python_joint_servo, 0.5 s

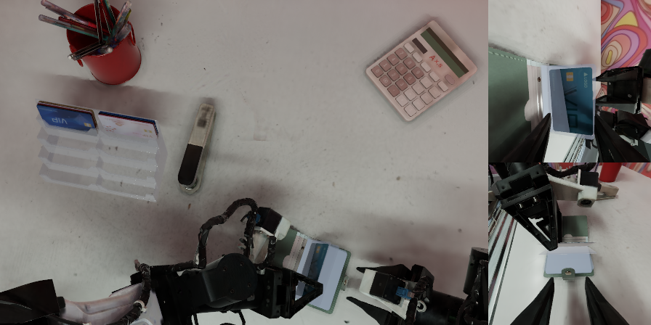R joints 0 73 19 -21 -54 -70, 182 -166 56, 16 81 -56, 98 -20 -2, 43. L joints -61 106 32 41 14 -68, 170 -83 42, 20 -83 -52, -10 -54 83, 54. Camera 158 -5 817, 23 6 -97, 18 -98 -1
right.servo_j([0.003, 1.267, 0.339, -0.370, -0.943, -1.224])
right.gripper.move(0.043)
left.servo_j([-1.071, 1.842, 0.567, 0.719, 0.236, -1.195])
left.gripper.move(0.054)

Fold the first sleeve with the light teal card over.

right.servo_j([0.003, 1.267, 0.341, -0.371, -0.951, -1.228])
right.gripper.move(0.044)
left.servo_j([-1.062, 1.828, 0.552, 0.745, 0.276, -1.206])
left.gripper.move(0.044)
